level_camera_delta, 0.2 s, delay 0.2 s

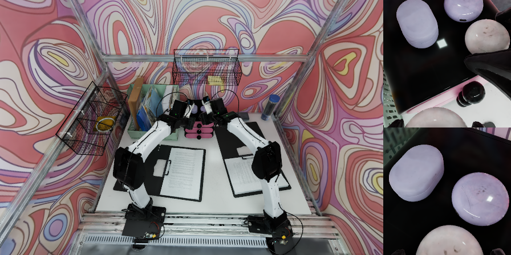R 68 688 652, -37 62 69, 89 1 46, 62. L -28 665 595, 33 69 65, 89 0 -46, 51. Camera 891, -2 77 63, 100 2 0

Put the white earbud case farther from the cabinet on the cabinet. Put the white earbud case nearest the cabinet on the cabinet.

R537470435502502501501 L513507529499500501494
